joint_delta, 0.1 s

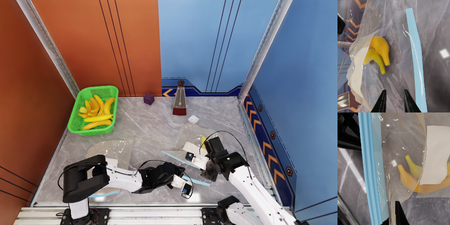R joints 21 53 41 -57 -5 -46, 177 -223 116, 29 19 -94, 89 -40 20, 7. L joints -70 108 48 25 -10 64, 188 -126 52, 44 -70 -57, -56 28 -78, 25. Camera -132 -63 880, 65 0 -76, 0 -100 0

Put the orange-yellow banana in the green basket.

R500500500500500500493 L502539514581490513501
